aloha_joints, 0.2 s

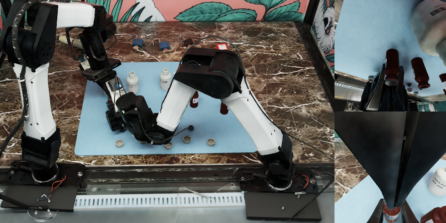R joints 73 127 55 54 37 10, 238 157 44, 79 56 -27, 58 -81 2, 25. L joints -18 102 73 -72 20 -63, 242 160 86, -29 -26 -92, 71 -70 -2, 3. Camera -576 -33 862, 69 2 -72, 3 -100 0
[-0.314, 1.777, 1.280, -1.258, 0.349, -1.101, 0.03, 1.272, 2.224, 0.959, 0.937, 0.638, 0.177, 0.27]

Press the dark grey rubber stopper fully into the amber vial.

[-0.313, 1.851, 1.211, -1.176, 0.293, -1.098, 0.04, 1.272, 2.224, 0.959, 0.937, 0.638, 0.178, 0.00]
